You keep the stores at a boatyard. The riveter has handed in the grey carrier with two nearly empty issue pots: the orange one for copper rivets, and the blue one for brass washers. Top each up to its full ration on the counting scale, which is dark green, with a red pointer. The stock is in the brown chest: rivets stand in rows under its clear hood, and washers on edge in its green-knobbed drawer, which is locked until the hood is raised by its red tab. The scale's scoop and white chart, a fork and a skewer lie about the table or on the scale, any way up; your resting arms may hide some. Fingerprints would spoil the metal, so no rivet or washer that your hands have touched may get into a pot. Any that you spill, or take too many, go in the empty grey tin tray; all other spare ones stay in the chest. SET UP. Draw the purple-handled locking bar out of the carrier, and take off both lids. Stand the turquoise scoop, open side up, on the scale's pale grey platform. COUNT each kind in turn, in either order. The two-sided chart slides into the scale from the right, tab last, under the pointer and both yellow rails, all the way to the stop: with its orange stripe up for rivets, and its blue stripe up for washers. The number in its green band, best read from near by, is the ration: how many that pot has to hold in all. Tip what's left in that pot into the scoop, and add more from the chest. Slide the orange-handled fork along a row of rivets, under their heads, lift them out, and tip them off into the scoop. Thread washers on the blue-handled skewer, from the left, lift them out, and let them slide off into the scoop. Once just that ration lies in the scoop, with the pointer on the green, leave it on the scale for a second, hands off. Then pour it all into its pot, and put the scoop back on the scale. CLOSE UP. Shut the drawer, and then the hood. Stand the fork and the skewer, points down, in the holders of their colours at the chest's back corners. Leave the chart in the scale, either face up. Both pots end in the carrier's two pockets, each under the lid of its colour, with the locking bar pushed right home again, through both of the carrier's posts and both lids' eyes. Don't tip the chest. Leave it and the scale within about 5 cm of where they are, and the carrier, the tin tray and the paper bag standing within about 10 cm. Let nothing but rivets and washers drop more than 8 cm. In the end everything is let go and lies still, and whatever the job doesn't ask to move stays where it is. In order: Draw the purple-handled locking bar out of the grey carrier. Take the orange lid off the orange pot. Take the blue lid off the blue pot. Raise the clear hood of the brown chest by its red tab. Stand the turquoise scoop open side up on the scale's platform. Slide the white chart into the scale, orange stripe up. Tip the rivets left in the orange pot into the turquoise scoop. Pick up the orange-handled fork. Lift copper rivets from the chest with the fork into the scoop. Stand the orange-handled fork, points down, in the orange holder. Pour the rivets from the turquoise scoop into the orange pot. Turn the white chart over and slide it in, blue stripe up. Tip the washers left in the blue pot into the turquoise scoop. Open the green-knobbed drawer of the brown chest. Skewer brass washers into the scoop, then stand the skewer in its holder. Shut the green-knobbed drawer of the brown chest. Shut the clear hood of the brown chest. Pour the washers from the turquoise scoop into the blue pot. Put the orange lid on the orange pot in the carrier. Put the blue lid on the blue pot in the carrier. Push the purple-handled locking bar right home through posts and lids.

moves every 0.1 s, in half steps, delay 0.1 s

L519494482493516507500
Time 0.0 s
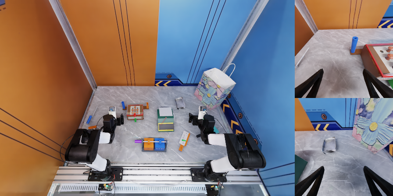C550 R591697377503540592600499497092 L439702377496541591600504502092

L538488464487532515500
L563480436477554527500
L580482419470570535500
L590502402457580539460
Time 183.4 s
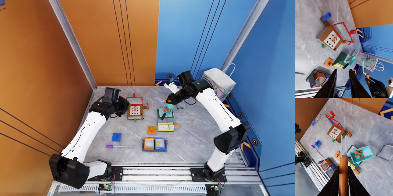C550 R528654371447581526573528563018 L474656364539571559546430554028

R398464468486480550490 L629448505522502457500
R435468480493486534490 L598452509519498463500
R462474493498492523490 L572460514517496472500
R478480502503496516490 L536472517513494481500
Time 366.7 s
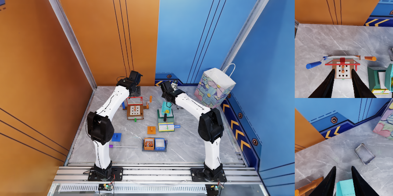C550 R542678408518567572592514463035 L476665398498582557600500504038

L502504498
R501502504 L502504498
R501502504 L502504498
R503502504 L502504498
R503502504 L502504498
L502504498
L502504498
L502504498
R500504502 L500504498
R502504502
R502504502
R502504502
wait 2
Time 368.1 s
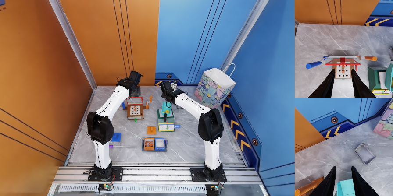C550 R542678409519567572592514463035 L476665398498582557600500504038

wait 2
L495524517
L491546535500498502500
L491560547
L497568556
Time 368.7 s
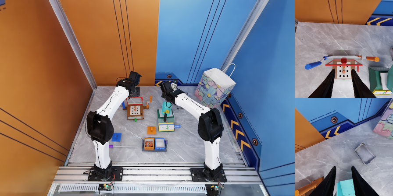C550 R542678409519567572592514463035 L474668399497583556600500505038

L503554544
L506532531
L506512521
L506506519
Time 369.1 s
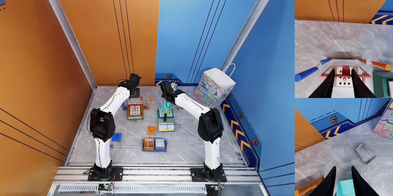C550 R542678409519567572592514463035 L473675403496583555600501506038

L505508515
L505508513
L504510511
L504510509
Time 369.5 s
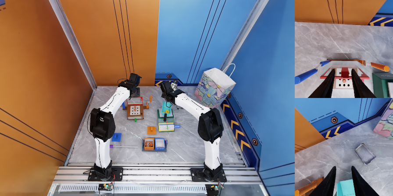C550 R542678409519567572592514463035 L474675404497582557600500506038

L501506506498502500475
L500500502500502500475
L500492502502500498487
L496490501
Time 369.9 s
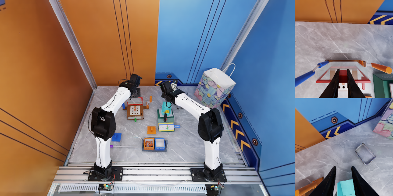C550 R542678409519567572592514463035 L475677405498583556600500504016

L496490501
L496492501
L496492501
L496492501
L496492501
L496492501
L496492501
L496492501
L496492501
L498492500
L498492500
L500490482511500502500
L505488464519500502500
L505492446527500503500
L505494436531500504500
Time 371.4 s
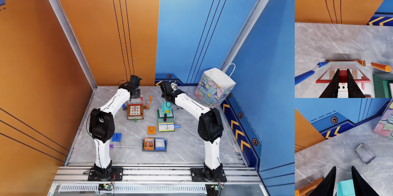C550 R542678409519567572592514463035 L475677403498580560600500504016

L506498438535498503500
L505502444537498503500
L504506448537496501500
L504508450537496501500
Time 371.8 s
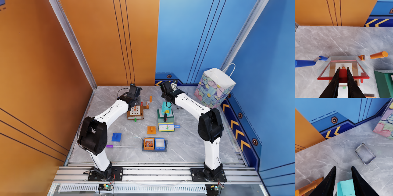C550 R542678409519567572592514463035 L475678392498571571600501502016

L504514450539496500500
L504518450539496500500
L504522450539498500500
L503524454539498500500
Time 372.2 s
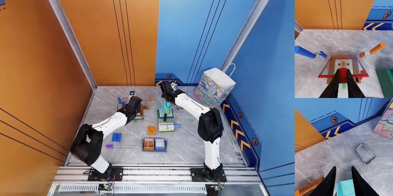C550 R542678409519567572592514463035 L476683384497556583600501503016

L503528456539498500500
L502530459539498502500
L502536461539498502500
L499540464539498502500
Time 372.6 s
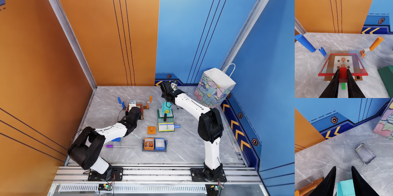C550 R542678409519567572592514463035 L476689378497541591600500503016

L500542469537496503500
L500544471533498503500
L499544476529498502500
L503544477525502501500
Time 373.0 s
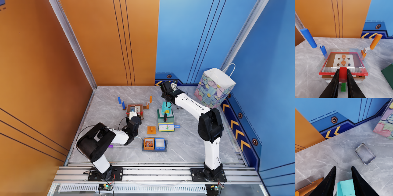C550 R542678409519567572592514463035 L476694376495526596600500505016

L502530481516504501500
L503518485509504502500
L504506487504504501500
L504506487
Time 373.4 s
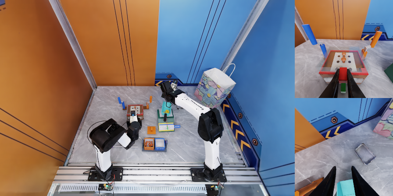C550 R542678409519567572592514463035 L476698375494519598600500506016

L502506487
L504506487
L502506487
L502506487
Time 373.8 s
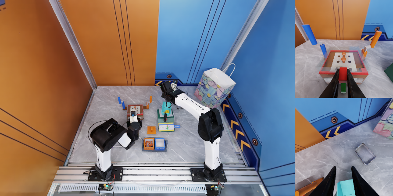C550 R542678409519567572592514463035 L476698375494518598600500506016

L500504490500502500520
L498504490500502500520
L499504494498502502512
L502504498
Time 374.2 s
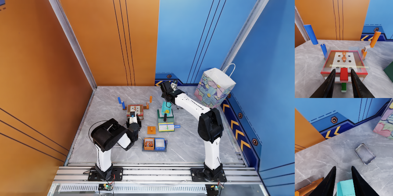C550 R542678409519567572592514463035 L475698374495516599600500505035

L504506499
L504504499
L502504500
L502504500
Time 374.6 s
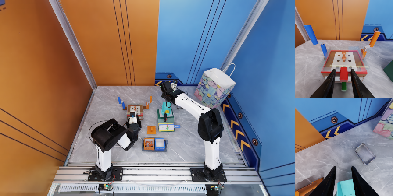C550 R542678409519567572592514463035 L475698373495517599600500505035

L500504500
hold
hold
hold
hold
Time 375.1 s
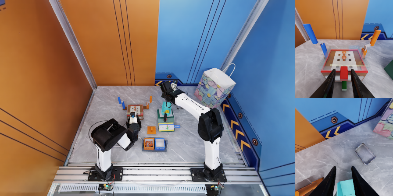C550 R542678409519567572592514463035 L475699373495517598600501505035

hold
hold
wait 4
R511484496 L502494477
R525468493502498502500 L503490454
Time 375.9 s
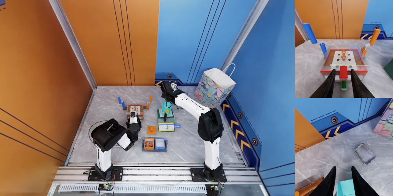C550 R542678409519567572592514463035 L476699373496518598600501504035

R550438484505498505500 L507484444
R573402477508498511500 L508478449498498498500
R579370476513498514500 L522464465494498499500
R574362475515496515500 L533456473488502502500
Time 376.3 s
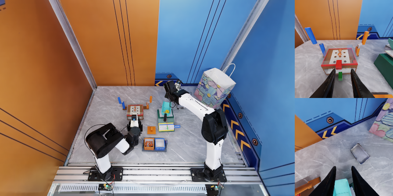C550 R550674407519568571591515462035 L480694365501517599600501499035

R552394475510492510500 L554446475483506506500
R536434476504490507500 L571442478477510509500
R515470483496490503500 L590460472471512518508
R503486485496492501500 L601484465464512526508
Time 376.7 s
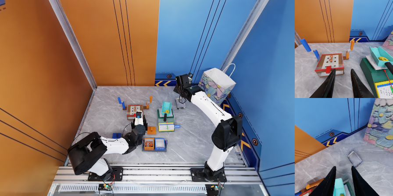C550 R559658405516563576590523463035 L492680361510519598600498491037

R497486486498494502500 L613520471458506533500
R496482491500494502500 L615544483455500538500
R496482491 L611566484458498525500
R496480491 L602576478461498510500
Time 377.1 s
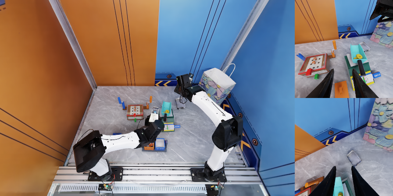C550 R560659404515565575591522463035 L516675358517535592598504480042

R498480492 L573572475471498500500
R499480494 L560562482480498492500
R500484498 L531544492488496492500
R500494500 L516526499493496493500
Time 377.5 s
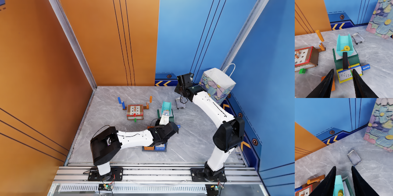C550 R559657403513564575591522465035 L528684354518548586597503477042

L509510504497496495500
L507506505
L507504505
L507504505
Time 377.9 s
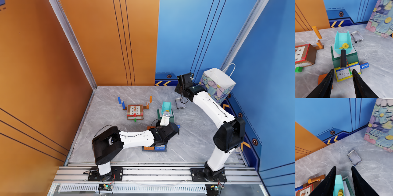C550 R559656403513564576591523466035 L529686353519549585597501478042

L507504505
L503506504
L498504500
hold
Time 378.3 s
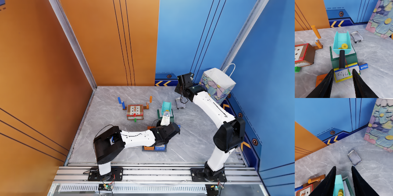C550 R559656403513564576591523466035 L530686354519549585598499479042

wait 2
L498510523
L498520543500498502500
L502530563
L508532572
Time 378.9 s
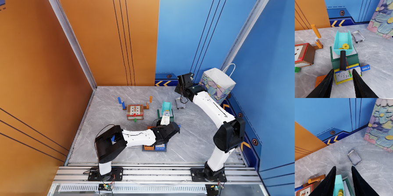C550 R559656403513564576591523466035 L530689357517550585598500481042

L517522562
L522514551504506497500
L520502531505508497500
L518496517505506497500
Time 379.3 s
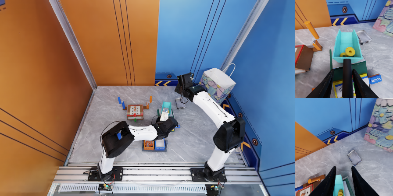C550 R559656403513564576591523466035 L530694366514550585598501482042

L512492510504506497500
L508494509
L507496507
L507496507
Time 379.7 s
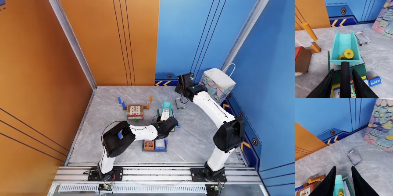C550 R559656403513564576591523466035 L531694367516549586598501481042

L505498505
L503498504
L500498502500500500460
L500500502500500500460
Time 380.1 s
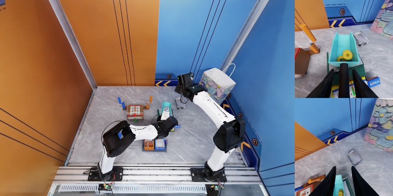C550 R559656403513564576591523466035 L532694367517549586598501480032

L500500500500500500479
L498502500500500500484
L500500500500500500484
L500500500500500500484
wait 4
L498476500
L498452500
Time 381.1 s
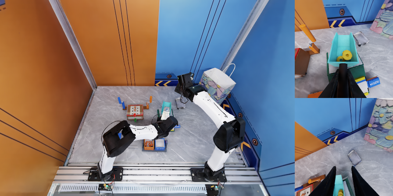C550 R559656403513564576591523466035 L532694367518549586598501479017

L498438492
L498426482
L490426459500502498490
L485428438500502498490
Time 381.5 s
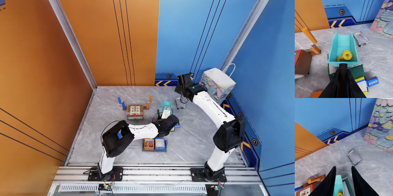C550 R559656403513564576591523466035 L532691367516551585598503479017

L477428405499504496490
L465436378
L448452364500498498490
L438464364502494500490
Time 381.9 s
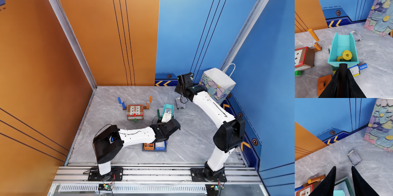C550 R559656403513564576591523466035 L531683352522553582596502473017

L432472367504490497490
L429478369505488497490
L426480374507486496490
L422482377507486496490
